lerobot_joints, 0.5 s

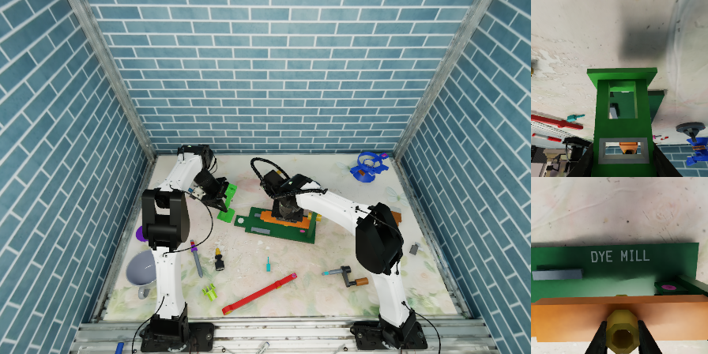R joints 43 122 103 -62 13 54, 354 -25 98, 26 -5 -96, -20 -98 0, 26. L joints -5 127 112 -81 28 -78, 399 189 113, -14 -46 -87, 96 -27 -2, 46. Camera -126 62 903, 64 -1 -77, -1 -100 1
{"right_j1.pos": 43.0, "right_j2.pos": 122.3, "right_j3.pos": 103.4, "right_j4.pos": -61.9, "right_j5.pos": 13.0, "right_j6.pos": 53.7, "right_grip.pos": 27, "left_j1.pos": -5.1, "left_j2.pos": 127.5, "left_j3.pos": 111.9, "left_j4.pos": -81.0, "left_j5.pos": 28.3, "left_j6.pos": -78.0, "left_grip.pos": 48}

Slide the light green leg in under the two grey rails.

{"right_j1.pos": 43.2, "right_j2.pos": 122.5, "right_j3.pos": 103.7, "right_j4.pos": -62.2, "right_j5.pos": 12.8, "right_j6.pos": 53.8, "right_grip.pos": 13, "left_j1.pos": -4.9, "left_j2.pos": 126.7, "left_j3.pos": 103.0, "left_j4.pos": -73.1, "left_j5.pos": 44.2, "left_j6.pos": -80.5, "left_grip.pos": 33}
